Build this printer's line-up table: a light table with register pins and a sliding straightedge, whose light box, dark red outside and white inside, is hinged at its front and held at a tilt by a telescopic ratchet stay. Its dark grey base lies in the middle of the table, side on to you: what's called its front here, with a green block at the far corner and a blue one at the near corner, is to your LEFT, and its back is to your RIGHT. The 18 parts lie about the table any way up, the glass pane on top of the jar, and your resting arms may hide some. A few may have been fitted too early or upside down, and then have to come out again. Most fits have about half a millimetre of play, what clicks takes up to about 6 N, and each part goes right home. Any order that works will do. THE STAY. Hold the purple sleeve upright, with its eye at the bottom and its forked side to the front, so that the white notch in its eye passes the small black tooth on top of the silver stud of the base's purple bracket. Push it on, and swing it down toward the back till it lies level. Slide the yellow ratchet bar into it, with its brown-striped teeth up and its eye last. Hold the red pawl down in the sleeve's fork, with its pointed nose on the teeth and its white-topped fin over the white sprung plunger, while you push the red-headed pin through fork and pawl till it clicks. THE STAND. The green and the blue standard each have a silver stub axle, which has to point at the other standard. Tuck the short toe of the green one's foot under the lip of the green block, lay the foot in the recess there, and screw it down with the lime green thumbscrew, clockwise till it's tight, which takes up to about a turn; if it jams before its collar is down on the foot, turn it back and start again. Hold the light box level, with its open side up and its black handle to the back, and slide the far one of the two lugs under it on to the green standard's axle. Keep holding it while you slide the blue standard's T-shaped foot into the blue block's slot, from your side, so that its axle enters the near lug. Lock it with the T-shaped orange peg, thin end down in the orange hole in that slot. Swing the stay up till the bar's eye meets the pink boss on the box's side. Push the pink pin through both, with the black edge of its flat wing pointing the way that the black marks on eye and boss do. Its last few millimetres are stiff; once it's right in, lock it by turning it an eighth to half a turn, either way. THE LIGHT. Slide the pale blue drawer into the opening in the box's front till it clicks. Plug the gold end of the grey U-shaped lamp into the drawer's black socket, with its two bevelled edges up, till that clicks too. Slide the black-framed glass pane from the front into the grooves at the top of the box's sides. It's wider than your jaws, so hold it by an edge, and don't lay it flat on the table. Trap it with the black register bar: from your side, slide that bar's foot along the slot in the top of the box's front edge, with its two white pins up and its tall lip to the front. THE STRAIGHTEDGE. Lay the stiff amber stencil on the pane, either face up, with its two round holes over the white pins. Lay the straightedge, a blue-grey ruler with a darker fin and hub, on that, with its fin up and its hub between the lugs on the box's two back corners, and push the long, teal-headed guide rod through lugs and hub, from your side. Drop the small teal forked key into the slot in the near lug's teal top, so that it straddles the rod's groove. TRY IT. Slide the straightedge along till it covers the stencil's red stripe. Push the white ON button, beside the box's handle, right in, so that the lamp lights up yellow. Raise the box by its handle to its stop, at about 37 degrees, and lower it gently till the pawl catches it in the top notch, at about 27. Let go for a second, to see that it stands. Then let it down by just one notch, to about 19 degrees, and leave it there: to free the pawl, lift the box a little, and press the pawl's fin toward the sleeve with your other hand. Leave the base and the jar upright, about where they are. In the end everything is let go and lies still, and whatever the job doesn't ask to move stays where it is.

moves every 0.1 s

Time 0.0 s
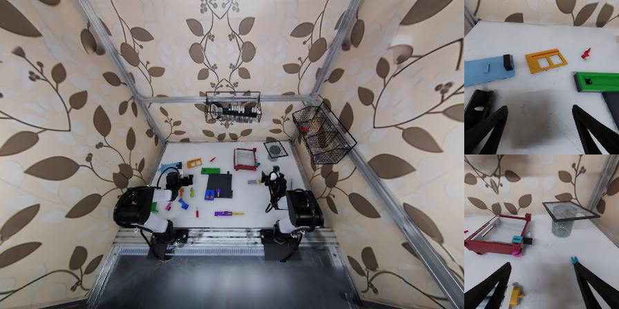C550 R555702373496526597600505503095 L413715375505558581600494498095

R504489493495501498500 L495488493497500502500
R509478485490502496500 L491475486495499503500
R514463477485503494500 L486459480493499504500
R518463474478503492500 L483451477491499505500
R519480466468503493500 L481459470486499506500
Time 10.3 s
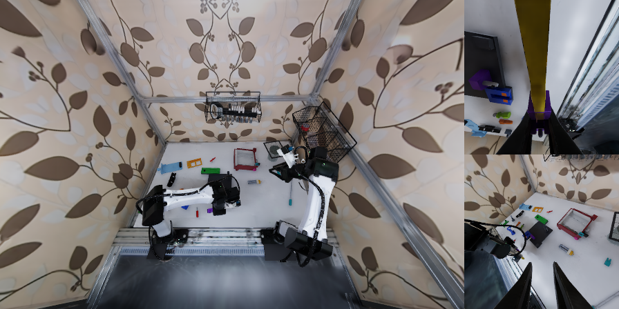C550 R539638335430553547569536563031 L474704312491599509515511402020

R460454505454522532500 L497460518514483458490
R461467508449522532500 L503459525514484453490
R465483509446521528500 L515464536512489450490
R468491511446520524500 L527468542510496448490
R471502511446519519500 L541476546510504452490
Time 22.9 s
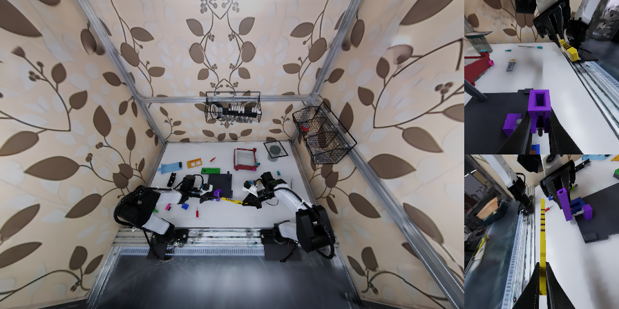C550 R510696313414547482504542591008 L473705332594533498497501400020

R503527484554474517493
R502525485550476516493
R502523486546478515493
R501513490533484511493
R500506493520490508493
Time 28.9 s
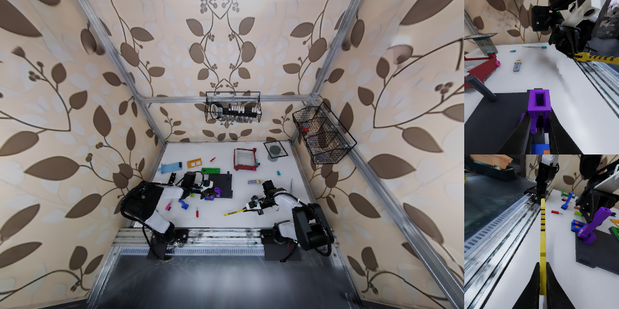C550 R512707308411542483474483595008 L473705338594533499498504400020

L499498499
L499497498
L499497498
L499497498
L500498502
L500499506498501500490
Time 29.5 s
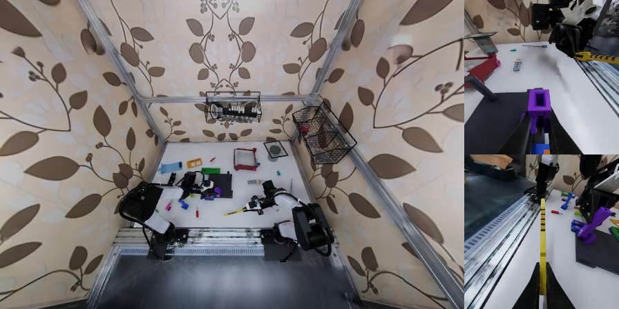C550 R512707308411542483474483595008 L473705338594534500498504400020

L500499505
L500499508
L500499510
L500499511
L499499511
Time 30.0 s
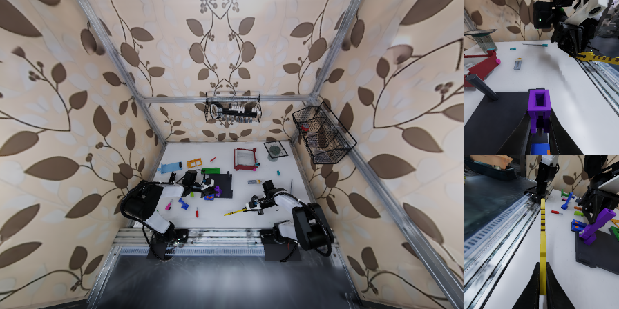C550 R512707308411542483474483595008 L474705340593535499498502400020

L499499511502500498490
L499498511502500498490
L499498510503500498490
L499499509503499498490
L499499509503499498490
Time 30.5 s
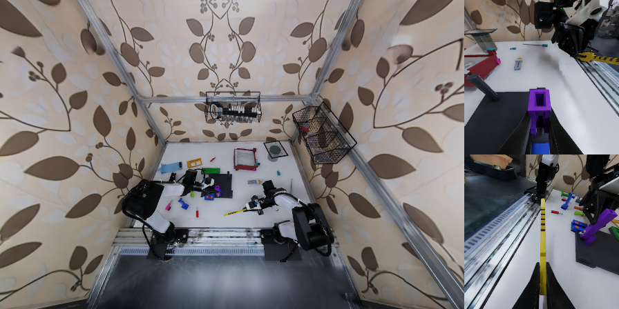C550 R512707308411542483474483595008 L474705341594535498497501400020

L499499509503499498490
L499498509504499498490
L500498509504499499490
L500498508504499500490
L500498508504498500490
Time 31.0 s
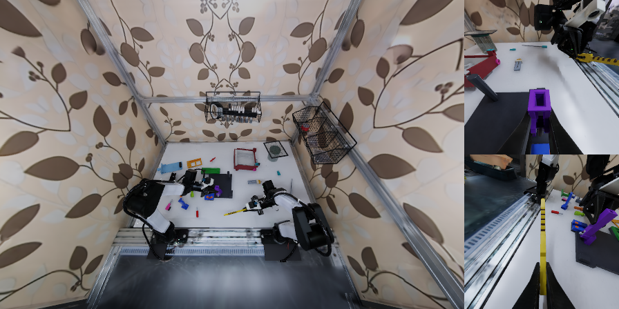C550 R512707308411542483474483595008 L473705341594533497496500400020

L500499508504498500490
L501498508504498500490
L504499504503499506508
L507500501502499511500
L511502499501499519500
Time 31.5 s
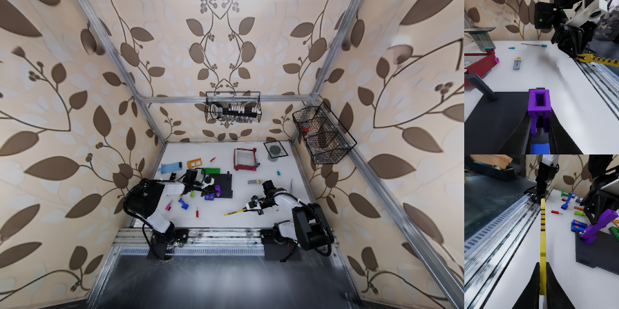C550 R512707308411542483474483595008 L474705341593537496496498400020

L513504498503499524500
L514505498504500527500
L513507498504500528500
L511508498504500529500
L510509498505500529500
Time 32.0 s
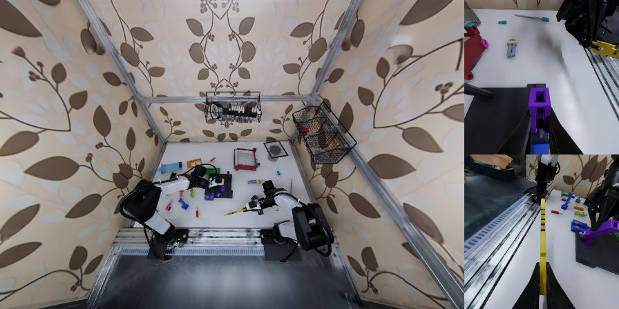C550 R512707308411542483474483595008 L480707341576565496497498400020

L509511499504500528500
L509511499503499528500
L508512499503499527500
L507514499503499527500
L507515499503499527500
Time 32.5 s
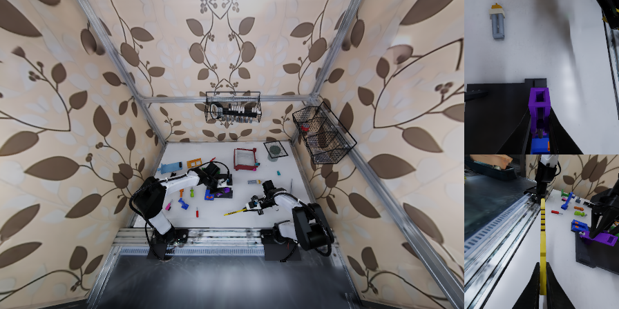C550 R512707308411542483474483595008 L483710341548588497496499400020

L506516499502499527500
L505517499503499527500
L503517499503499526500
L501513499503499518500
L500512499502499516500
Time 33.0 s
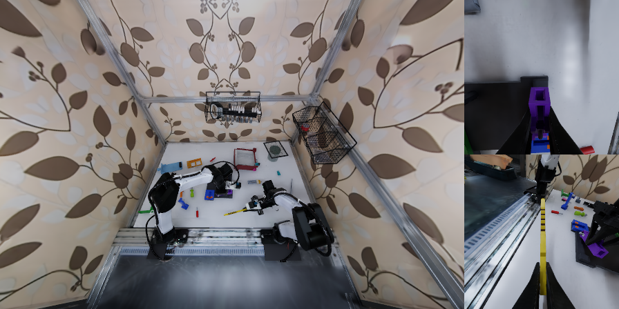C550 R512707308411542483474483595008 L485714340520598499496500400020

L500512498502500516500
L500513498502500518500
L499514498502500519500
L498515498503500519500
L498513498502500516500
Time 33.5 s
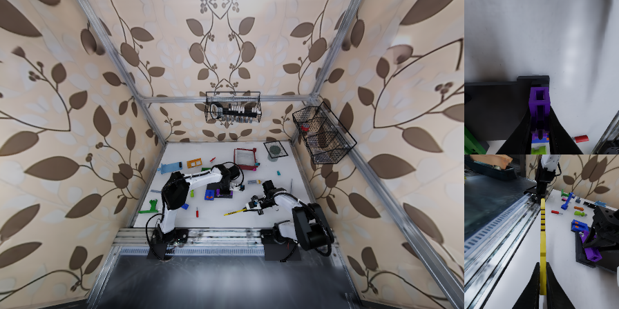C550 R512707308411542483474483595008 L486717340499600499496499400020

L498510498502500510500
L498508498501500506500
L498507498501500504500
L498507498501500504500
L498507498502501504500
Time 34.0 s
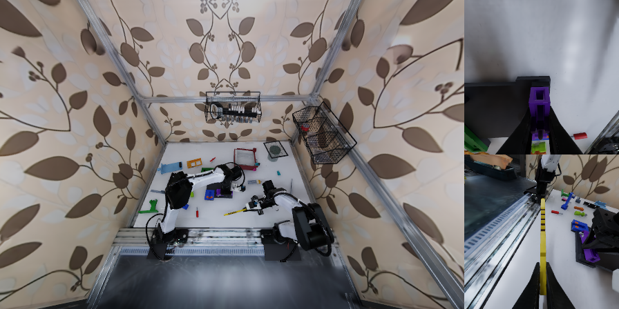C550 R512707308411542483474483595008 L486718340495600499496499400020

L498507498502501504500
L498507498501501504500
L498507498501501504500
R504488505500502498493 L499503498500500502526
R507476509499504497493 L499500499499500500526
R513458517498506494493 L496500494497499502515
R517447520496508491493 L490501486495500504500
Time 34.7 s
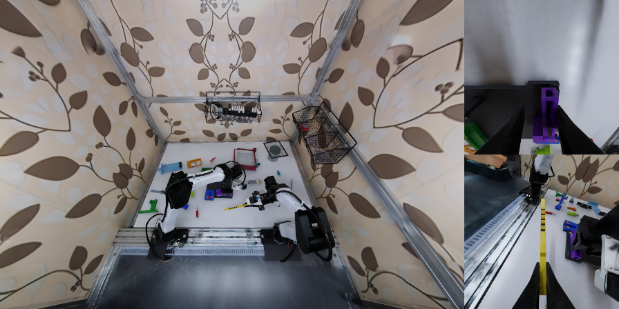C550 R513698314411545488478481596008 L488717344499600504496504400046

R526453525492511486493 L489490486495499505500
R532465527488514483493 L489478486494499505500
R534506525485515482493 L471467484490494500500
R532540522484514483493 L453462483486489494500
R527566517485512485493 L431459481484484487500
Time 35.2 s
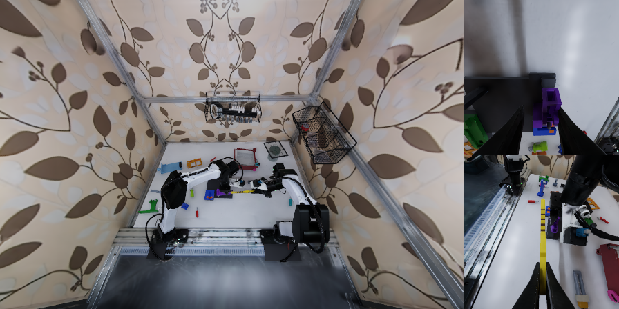C550 R524693329419559499493492599008 L484709344507600498502498400046

R523574519490511487493 L416457481483481483500
R518570520495509489493 L414463479486480481500
R516564522499508490493 L424468478489481478500
R505545520501506493493 L438469475494484475500
R496531516502505495493 L448471468494487474500
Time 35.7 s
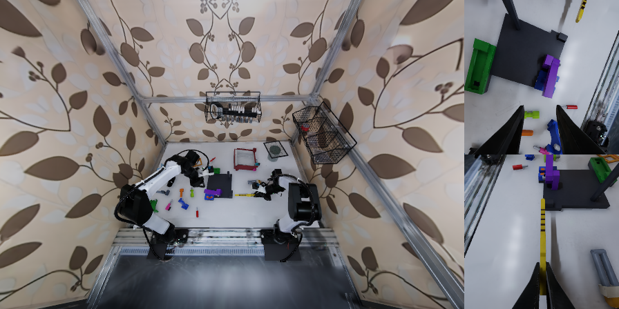C550 R529717334427568500502502600008 L448693347534594504532492406047

R494515511503504497493 L457476465496490475500
R495508505501503498493 L462479465497491476500
R498505501 L467481464499492477500
R499504498 L470481465500493478500
R499504496 L474482465502493479500
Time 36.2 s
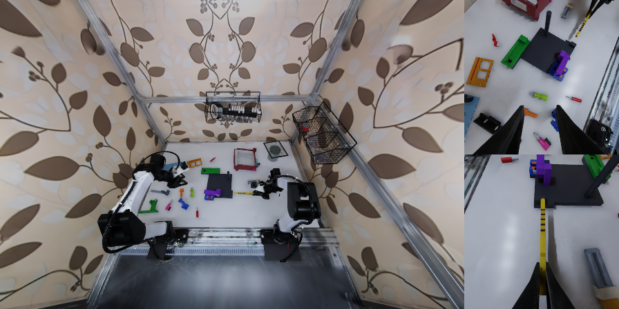C550 R528719337428569505505498600008 L424683347551581528551497414047

R498504495 L478483466503494479500
R499503495 L482484467505493479500
R499501497 L484483470507493479500
L487482472509493480500
L489481476511493481500
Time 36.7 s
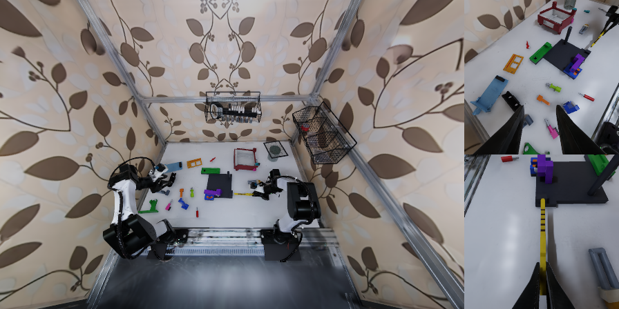C550 R528720336429570504506500600008 L404675344550568554567509427047

L505486479506498482500
L520492482502503483500
L530496484498506484500
L529498485496504484500
L528499485494503485500
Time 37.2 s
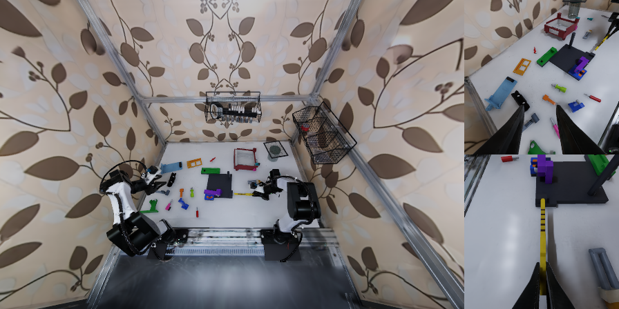C550 R528720336429570504506500600008 L400672342551562560569514429047

L527500485494503485500
L524500486494502486500
L519499488494501489500
L513499491495501492500
L508499494496500495500
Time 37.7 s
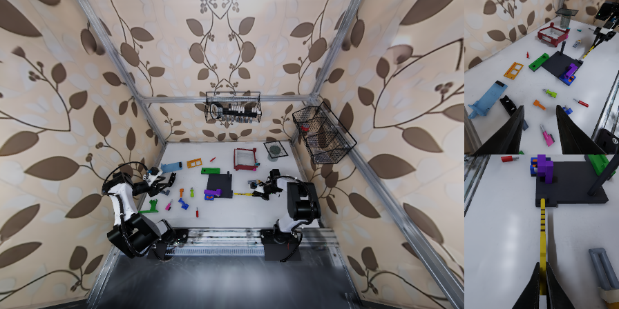C550 R528720336429570504506500600008 L406672339558558557568504427047

L503500496497500497500
L501501498
hold
hold
L498501501
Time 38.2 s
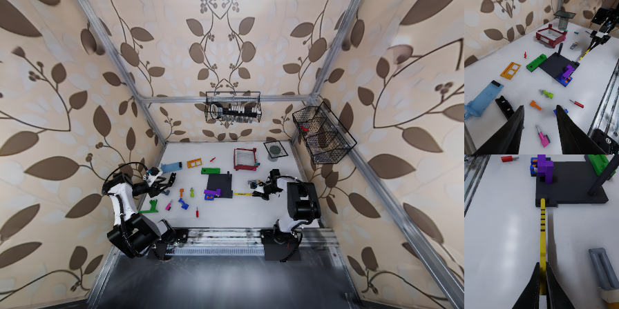C550 R528719336429570504506500600008 L407672338560557556568501427047

L498501501
L498501501
L498501501
L498501501
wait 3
L510510502500506502500
L522520503499512502500
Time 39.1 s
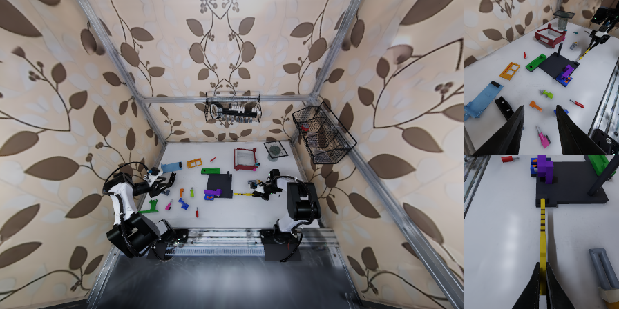C550 R528719336429570504506500600008 L409673339562557554565501424047

L538535504499521502500
L545544505499525503500
L548550508500528505500
L549551511501528506500
L549552513503528506500
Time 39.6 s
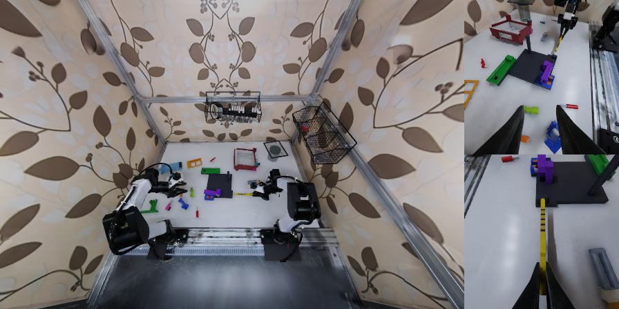C550 R528719336429570504506500600008 L431691338577560521529496405047

L550553515505529506500
L544547515506525505500
L538541515507522505500
L521524514508513503500
L509510513508506502500
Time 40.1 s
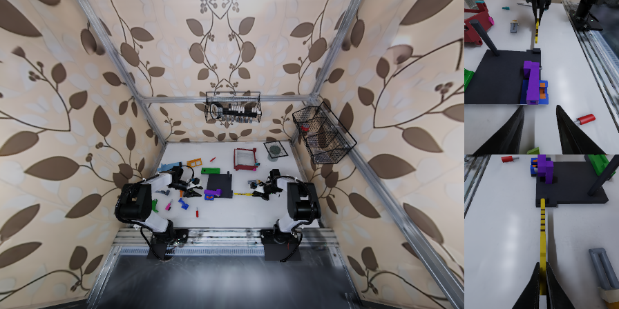C550 R528719336429570504506500600008 L447708339578562495498495400047

L501500512508502502500
L500498510506501502500
L499498508505501502500
L499498507504500501500
L499499505503500501500
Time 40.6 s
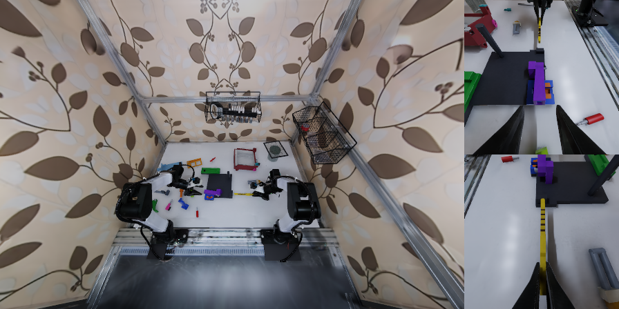C550 R528719336429570504506500600008 L447708342578563498497500400047

L499500502
hold
hold
hold
hold
L507503500
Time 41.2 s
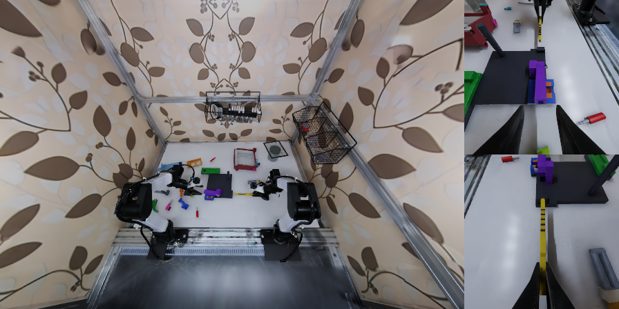C550 R528719336429570504506500600008 L447708342577564498497501400047

L512508501
L512508500501500500500
L511512497
L510513496
L510513496497499500500
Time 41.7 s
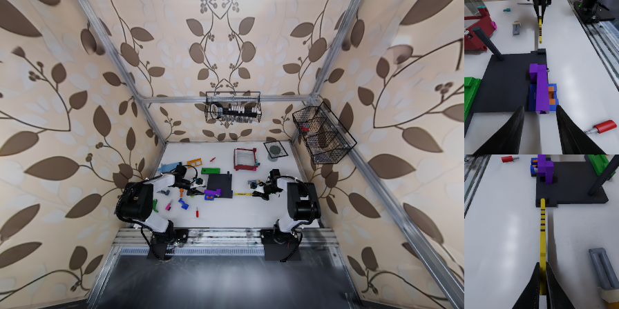C550 R528719336429570504506500600008 L451710343577563499496504400047

L508511497497499500500
L507511497497498500500
L507513496496498501500
L508514494495499501500
L508514495496499501500
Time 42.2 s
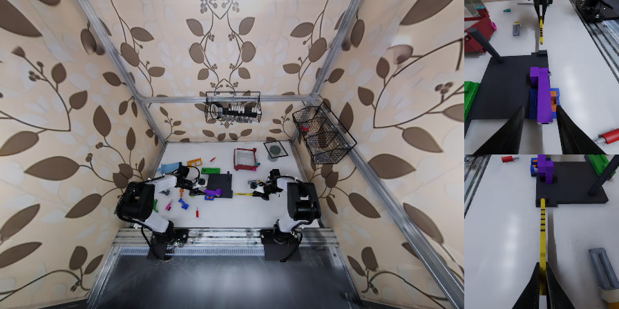C550 R528719336429570504506500600008 L454711343577563500496505400047

L505513495496499501500
L502511495495499501500
L501509495496499500500
L501509495496499500500
L501508495496499500500
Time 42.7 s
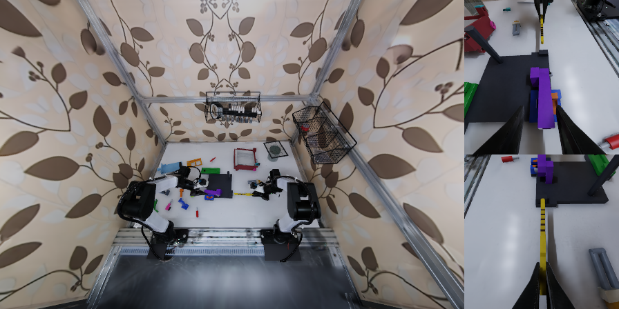C550 R528719336429570504506500600008 L455712344577563501497505400047

L500508494495499500500
L500507494496499500500
L501504496
L501502498
hold
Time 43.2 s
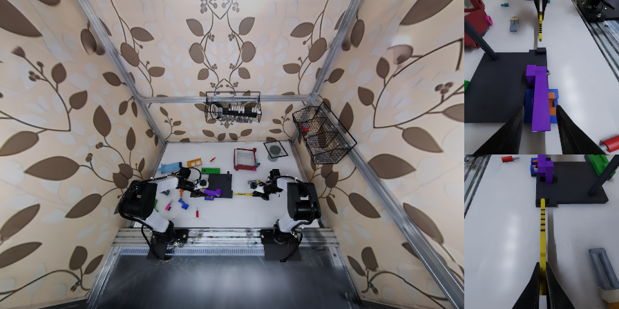C550 R528719336429570504506500600008 L455714342577564499498502400047

hold
L500499499500501500495
L500500499500501500495
L500500499500501500495
L500499499499500500495
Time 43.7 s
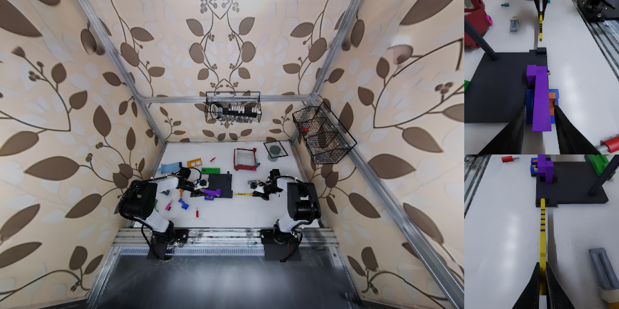C550 R528719336429570504506500600008 L455715342577564499498502400040

L500499499500500500495
L500499500500500500495
L500499500500500500495
L500499500500500500495
L500499500500500500495
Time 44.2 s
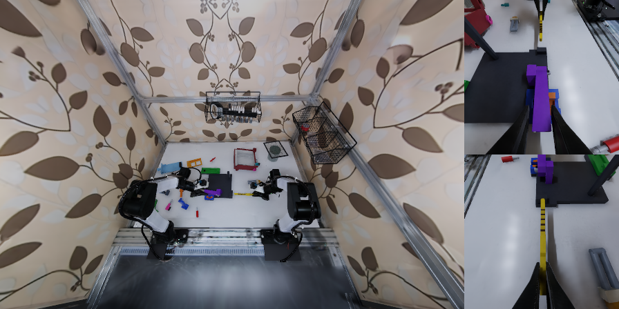C550 R528719336429570504506500600008 L455715342577564499498502400031

L500499500500500500495
L500499501501500500495
L500499501501500500495
L500499501500500500495
L500499500500500500495
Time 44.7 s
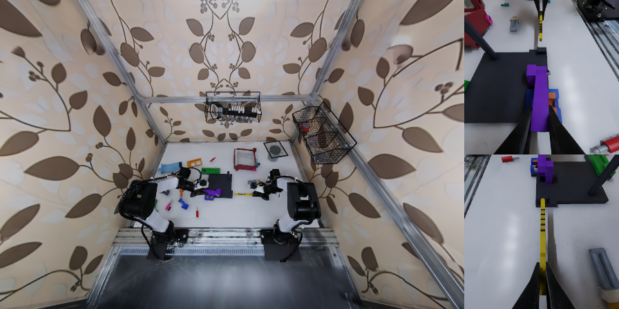C550 R528719336429570504506500600008 L455715342577564499498501400022

L500499501501500500495
L500499501501500500495
L500499501501500500495
L500499501500500500495
L500499501500500500508
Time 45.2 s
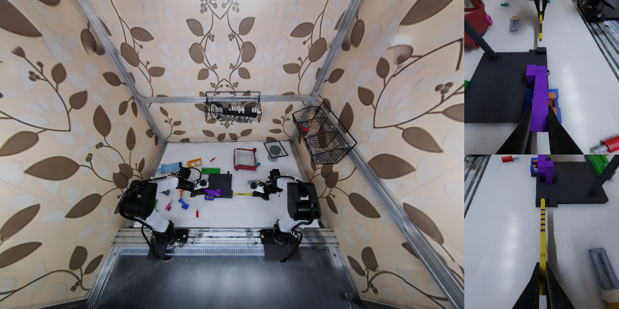C550 R528719336429570504506500600008 L455715342577564499498501400021

hold
hold
hold
hold
hold
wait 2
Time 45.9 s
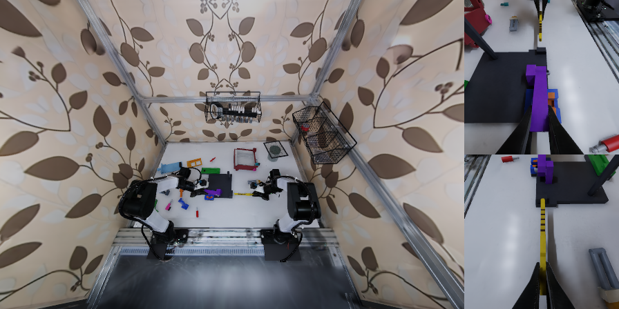C550 R528719336429570504506500600008 L455714342577564499498501400021

L503492501501500502500
L506485500501500504500
L510479500501500505500
L514475500501500505500
L517475500501499503500
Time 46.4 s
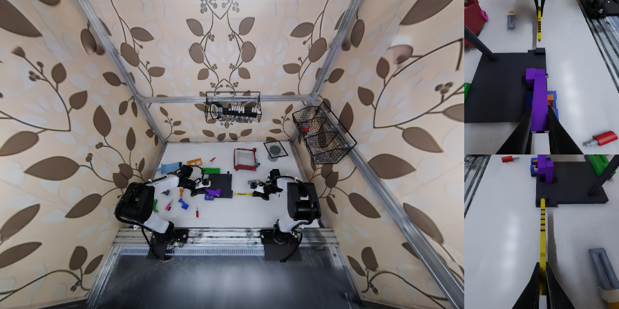C550 R528719336429570504506500600008 L457711342571571498497501400020

L521474500501499502500
L524475500501499501500
L527477500500499502500
L527482500500499502500
L527485500500499503500
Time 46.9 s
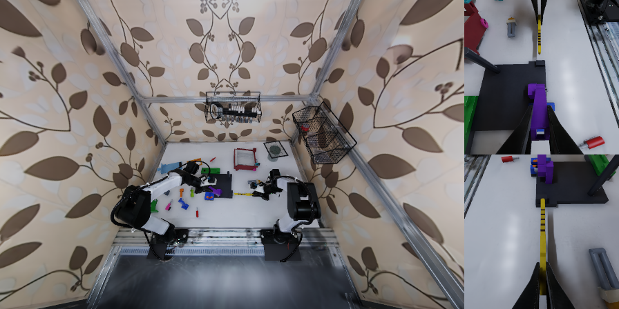C550 R528719336429570504506500600008 L465703341566575498496501400020

L527490501500499503500
L527494501500498504500
L527499502500498504500
L527502502499498504500
L527506502499497505500
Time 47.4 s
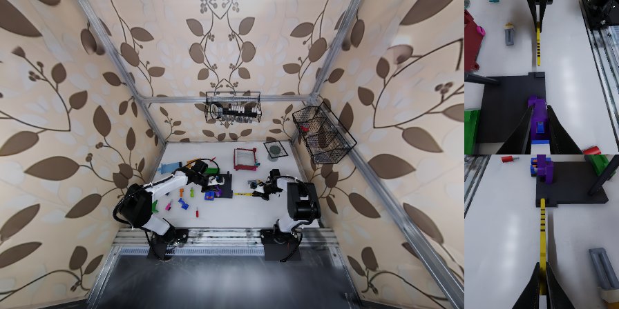C550 R528719336429570504506500600008 L475700340561579498495502400020

L527510503500497505500
L525514503500497506500
L524516504500497506500
L522520503500497506500
L520523503500497506500
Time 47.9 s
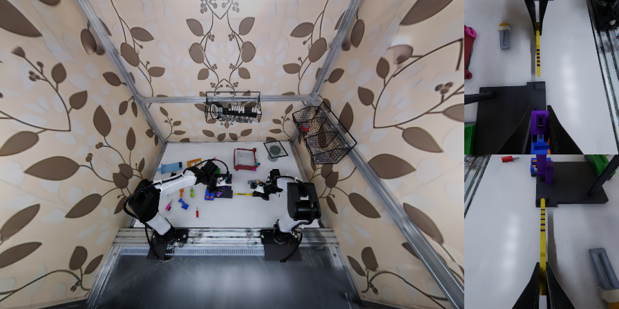C550 R528719336429570504506500600008 L484703340555583498494502400020

L518526504500497507500
L516528504500497507500
L512529504500497507500
L508527504501497507500
L505525504501497506500
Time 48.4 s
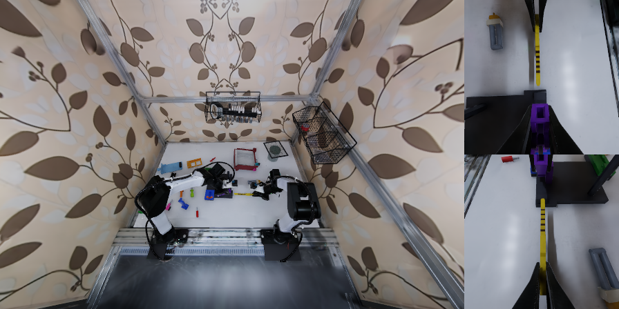C550 R528719336429570504506500600008 L490710340550587498494501400020

L502520504501497505500
L501520505501497505500
L500520505501497505500
L500522504501497505500
L499522504501497505500
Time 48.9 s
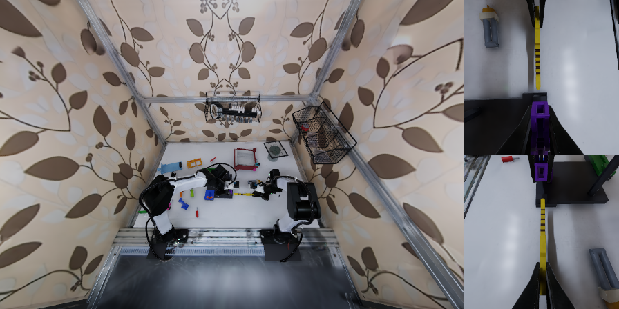C550 R528719336429570504506500600008 L491713340547588498495501400020

L499522504501497505500
L498521504501498505500
L497519504501498505500
L497516504501498504500
L496514504501498504500
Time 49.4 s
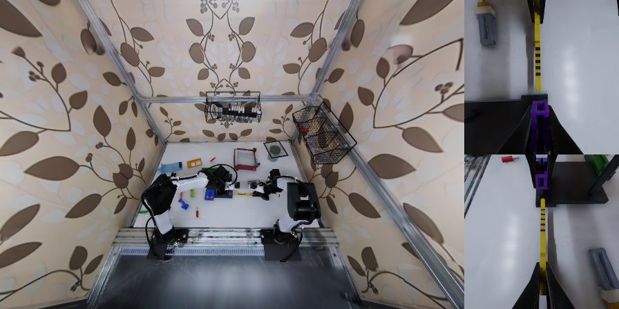C550 R528719336429570504506500600008 L492715340546589499495501400020

L496513504501498504500
L496513504501498504500
L496512504501498503500
L496509503501498502500
L496505502
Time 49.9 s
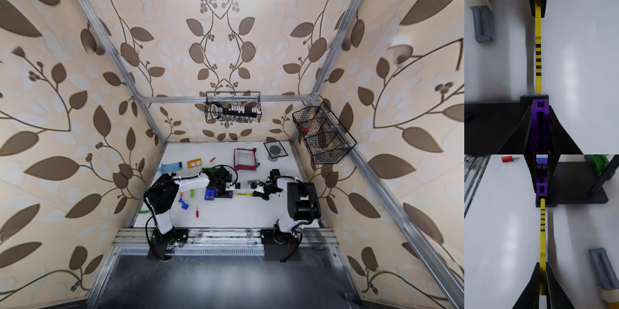C550 R528719336429570504506500600008 L492718340545589499496501400020

L497504501
L497503500
L497502500
L497502500
L497501500
